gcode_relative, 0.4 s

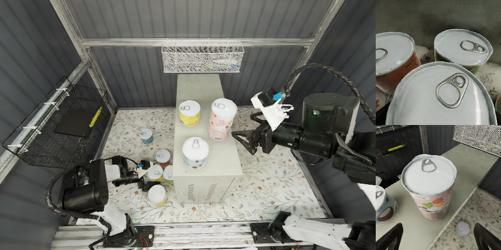R 228 -111 445, 65 61 -45, 68 -73 0, 90. L 257 221 25, 28 -86 -42, -95 -31 1, 91. Camera -51 60 794, 63 -1 -77, -2 -100 -1

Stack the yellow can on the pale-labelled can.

T1 G91 G1 X0.0 Y0.0 Z0.0 A0.0 B0.0 C0.0 S91.3
T2 G91 G1 X-0.5 Y-0.3 Z-0.2 A0.1 B0.1 C-0.1 S91.4
